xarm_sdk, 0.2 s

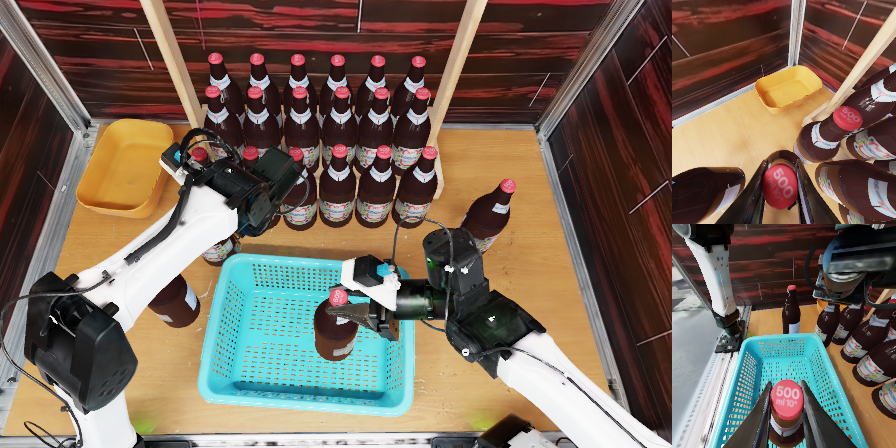R 207 -37 243, 11 93 -35, 99 -13 -3, 29. L 396 203 219, 50 66 -56, 80 -60 2, 29. Camera -7 -12 867, 48 -4 -88, -1 -100 3
right.set_servo_cartesian([206.5, -36.5, 242.8, -175.9, -69.4, 79.0])
right.set_gripper_position(259)
left.set_servo_cartesian([395.5, 202.9, 218.7, 178.2, -55.8, 54.6])
left.set_gripper_position(260)

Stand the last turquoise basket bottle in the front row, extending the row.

right.set_servo_cartesian([212.7, -35.0, 260.6, -179.2, -69.8, 79.0])
right.set_gripper_position(0)
left.set_servo_cartesian([395.0, 202.1, 215.9, 179.0, -54.8, 53.7])
left.set_gripper_position(0)
